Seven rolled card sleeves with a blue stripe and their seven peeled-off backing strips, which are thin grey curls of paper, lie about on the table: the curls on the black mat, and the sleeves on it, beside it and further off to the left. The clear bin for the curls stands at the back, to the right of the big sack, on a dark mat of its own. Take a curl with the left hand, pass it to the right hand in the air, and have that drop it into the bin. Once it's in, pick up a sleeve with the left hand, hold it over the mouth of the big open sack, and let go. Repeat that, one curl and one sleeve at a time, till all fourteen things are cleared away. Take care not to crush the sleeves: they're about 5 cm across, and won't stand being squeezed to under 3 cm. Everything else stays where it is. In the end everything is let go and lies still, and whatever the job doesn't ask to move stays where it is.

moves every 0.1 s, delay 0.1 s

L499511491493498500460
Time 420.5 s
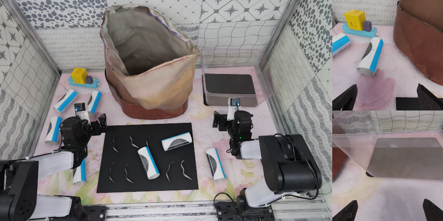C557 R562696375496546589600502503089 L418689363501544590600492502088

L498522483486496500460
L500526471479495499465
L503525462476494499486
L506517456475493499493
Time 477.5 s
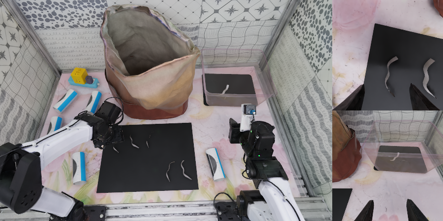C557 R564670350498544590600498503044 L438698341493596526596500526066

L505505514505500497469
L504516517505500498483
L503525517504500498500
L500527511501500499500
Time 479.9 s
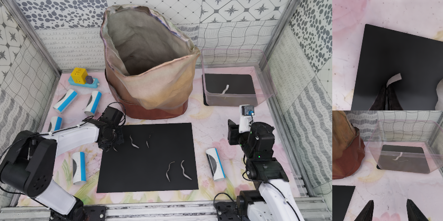C557 R561670348493544589599497510044 L438710344494596527596499526002

R458512475497476495500
R455516472496473495500 L498494490495500501500
R455518470496472494500 L495489480492499502500
R456522469495472494500 L506471481496498493500
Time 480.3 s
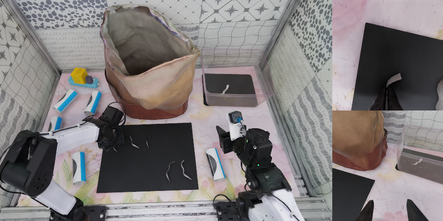C557 R548666341472541587594492534044 L437710343493597524596501526002

R456523467495472493500 L517454487503497483500
R458521467496472494500 L524447486507490476500
R460519467497472494500 L526450481507484474500
R461518467497473494500 L548460477503485473500
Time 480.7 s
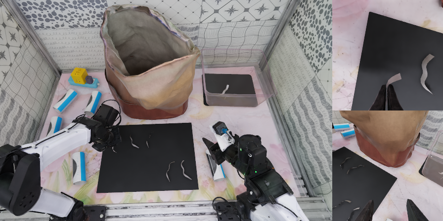C557 R533668332450543575579488560044 L440699338505597526594487531002

R461518466498472494500 L569468476500488472500
R461517465498472494500 L583481472495492472500
R463517466498472494500 L584485473492491473500
R463514470500475496500 L584485479491491474500
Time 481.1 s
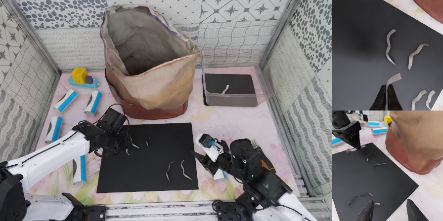C557 R521669321431544558558485580044 L459691330525593526586466538002

R463508474502477498500 L587486481490493476500
R462502487504483502500 L578486485491494479500
R462499499506489504500 L569486489492495481500
R464510508503494503500 L550487493495496486500
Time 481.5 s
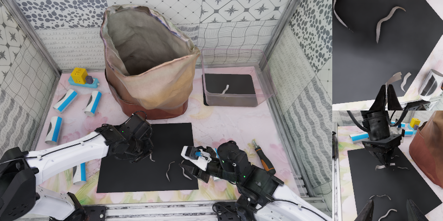C557 R509671312421546540537483592044 L483691323540590517578456544002

R466519511501497501500 L538488496497498489500
R473525511500499499500 L524489498499499492500
R479526508499500499500 L517489500501499494500
R487521505498501499500 L512490501502499495500
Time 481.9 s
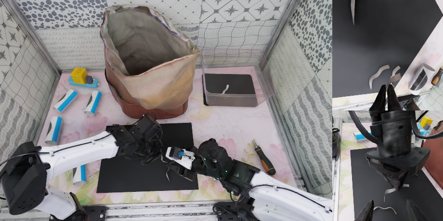C557 R498677314420550534530483594044 L492690322546588513574454548002

R492517503498501499500 L511490502502500495500
R497512502 L510490502502500495500
R499510501 L510491502502500496500
R501507500 L508492502502500496500
